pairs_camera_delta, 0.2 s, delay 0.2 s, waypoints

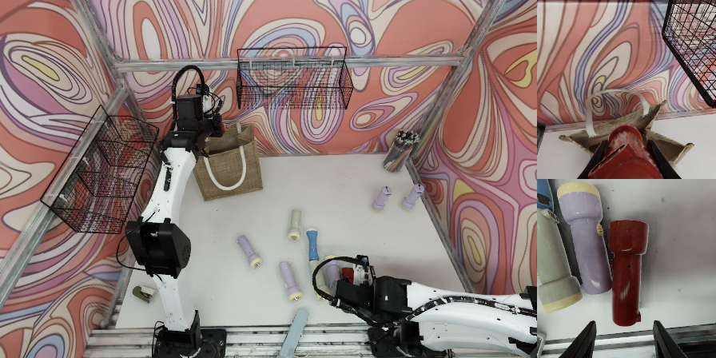R 249 345 747, 4 32 95, 99 10 -8, 52. L -179 -194 833, 11 -44 89, 99 6 -9, 37. Camera 882, -2 -63 -78

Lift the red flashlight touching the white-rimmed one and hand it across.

R: position x=+9 y=+1 z=+2 rotation rx=+1.5 ry=+0.9 rz=-1.0 grip=-1 | L: position x=-7 y=-5 z=+0 rotation rx=+0.9 ry=-1.2 rz=-0.4 grip=-37
